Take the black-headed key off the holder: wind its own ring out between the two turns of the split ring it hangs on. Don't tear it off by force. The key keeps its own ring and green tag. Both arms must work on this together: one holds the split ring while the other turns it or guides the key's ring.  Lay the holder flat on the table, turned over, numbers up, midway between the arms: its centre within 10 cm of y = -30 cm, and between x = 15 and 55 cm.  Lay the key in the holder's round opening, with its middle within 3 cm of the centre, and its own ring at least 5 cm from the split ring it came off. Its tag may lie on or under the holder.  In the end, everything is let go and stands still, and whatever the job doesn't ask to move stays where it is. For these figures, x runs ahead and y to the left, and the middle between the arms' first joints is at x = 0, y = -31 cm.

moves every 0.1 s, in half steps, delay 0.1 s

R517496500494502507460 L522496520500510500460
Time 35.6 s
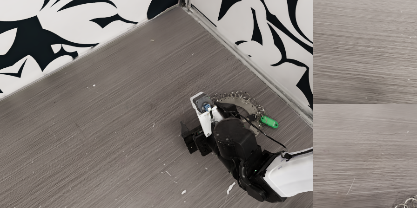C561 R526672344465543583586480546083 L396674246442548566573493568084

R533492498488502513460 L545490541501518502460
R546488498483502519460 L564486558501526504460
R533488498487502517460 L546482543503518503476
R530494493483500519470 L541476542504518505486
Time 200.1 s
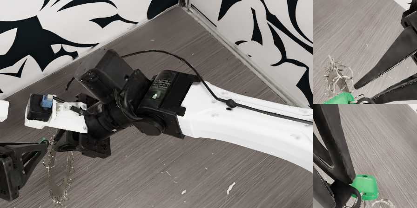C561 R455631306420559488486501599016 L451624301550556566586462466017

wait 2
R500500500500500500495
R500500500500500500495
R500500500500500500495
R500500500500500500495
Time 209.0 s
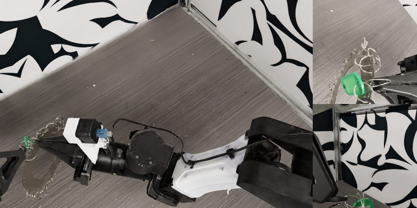C561 R449628306403479513514501599002 L442625298542556571586450489017

L503518501495500457490
L504516501496500455490
L506512500496500455490
R501498504 L512504498497502452490
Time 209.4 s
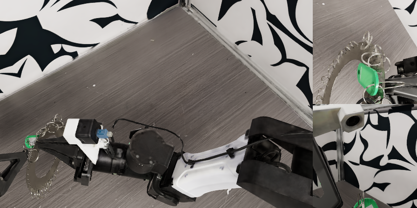C561 R449628305403479511511500599002 L442630298552549570574433492017

R503498508 L514500497495502453490
R503498508 L513500495496502455490
R503498508 L515498494496502459490
R503498508 L514500493494502462490
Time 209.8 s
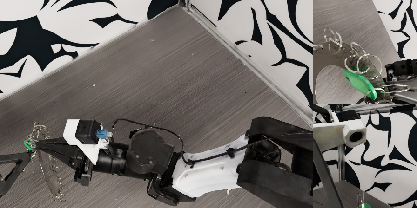C561 R449628305403479511511500599002 L443631298559540570562422493017

R502498506 L514500493495502463490
R502500506 L511500494495502470490
R501500504 L508500493496502478490
R501500504 L505500492494502485490
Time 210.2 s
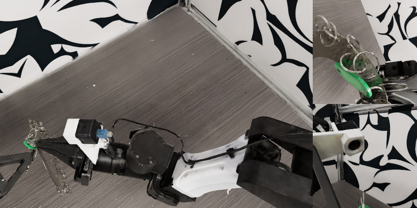C561 R449628305403479512512500599002 L444631299563534570553416493017

L505500492495502487490
L507502489494502489490
L507502489494504489490
L505504490495504491490
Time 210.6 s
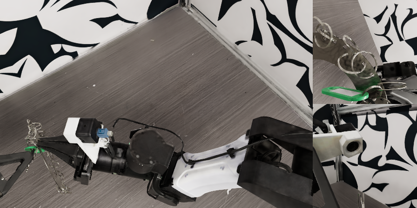C561 R449627306403478513513500599002 L444630299564532570551414493017

L505504492495502493490
L504506494496502495490
L504506494
L503504497
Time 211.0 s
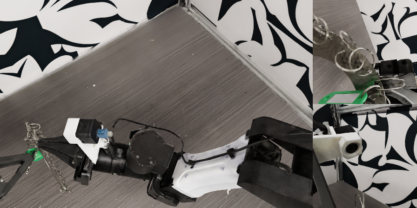C561 R449628305403479513513500599002 L444630298565531569548413493017

hold
hold
hold
L496492501500500513490
L492484503502500523490
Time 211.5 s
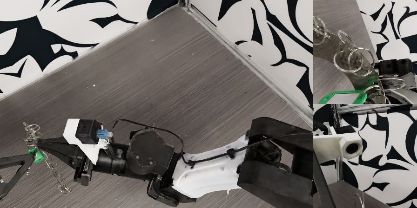C561 R449628305403479512513500599002 L444631298566532569548413494017

L487474505504498535490
R501496502 L483466511508498544490
R501496502 L485466512514508544490
L486466514520516544490
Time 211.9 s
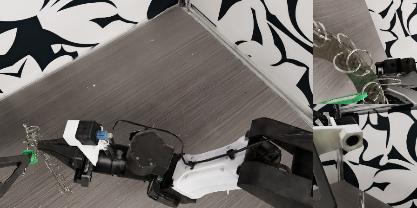C561 R449627305403478513513500599002 L442628297561541568561421493017

L488472515524524542490
R498506501 L491474512526528542490
R497508499 L493470511528530541490
R497508499 L495464510528532541490
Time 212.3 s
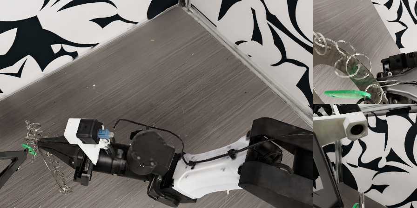C561 R449627305404477513514500599002 L442627299564546562570431479017

R497506497 L497464510529534538490
R496506495 L501466508529536538490
R496506495 L503470508526536537490
R495506493 L505470507526536535490
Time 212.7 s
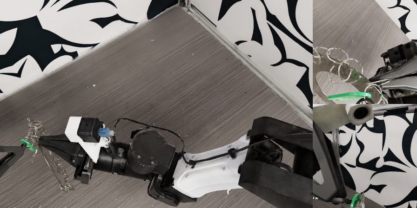C561 R449627306404477514515500599002 L441624300566549556573442464017

R495506493 L507472506524536536490
R495506493 L507474502522536537490
R495508491 L508478499519526529490
R497510491 L511482494514518520490
